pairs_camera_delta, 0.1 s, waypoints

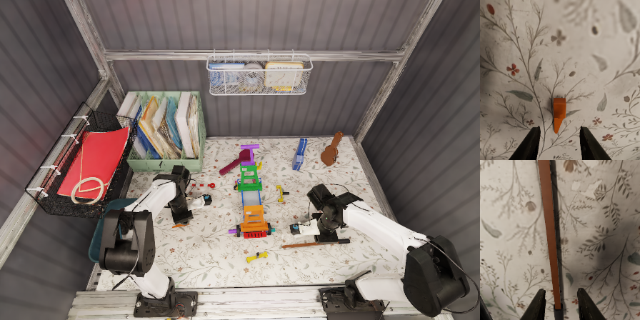R 286 280 839, -1 62 78, -3 -78 62, 30. L -216 225 892, 0 63 78, 36 73 -59, 37. Camera 894, 0 -63 -78

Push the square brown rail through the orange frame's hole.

R: position x=+1 y=+7 z=-3 rotation rx=-0.4 ry=-1.3 rz=-1.8 grip=-1 | L: position x=+0 y=-1 z=+0 rotation rx=-0.2 ry=-0.3 rz=+0.1 grip=-1
